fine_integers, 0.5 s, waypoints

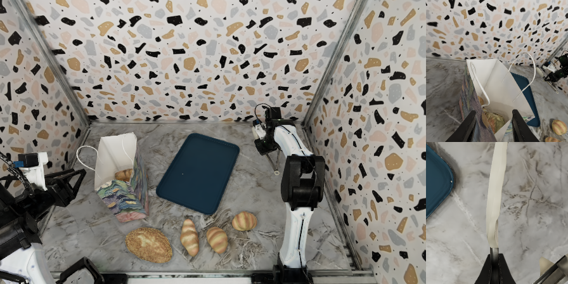R 497 -303 94, 34 2 -94, 37 -92 11, 8. L 214 305 338, 90 -36 -25, -28 -90 33, 38. Camera -137 -64 879, 65 -2 -76, -1 -100 1
49736,-30337,9424,29873,6039,5361,782,21422,30478,33765,21862,-446,15842,3834

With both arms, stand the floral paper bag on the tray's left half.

49315,-24910,9514,29978,3808,5236,0,23588,30107,31998,21956,-342,15768,3966
